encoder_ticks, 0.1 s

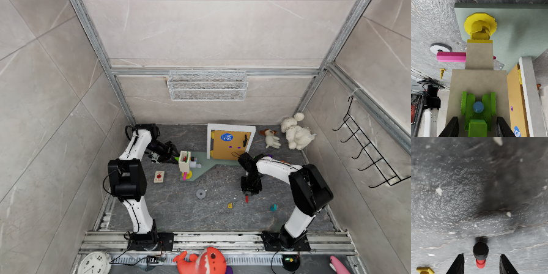R joints 28 101 59 -56 -7 37, 222 -168 32, -19 3 -98, -17 -99 0, 36. L joints 2 110 94 -82 41 -80, 341 205 174, -7 -67 -74, 100 -9 -1, 36. Camera -120 63 901, 64 0 -77, 0 -100 0
2366,3199,2722,1406,1968,2468,36,2071,3295,3119,1115,2519,1139,36

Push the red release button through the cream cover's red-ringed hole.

2369,3210,2708,1434,1969,2474,36,2071,3295,3119,1115,2519,1139,36
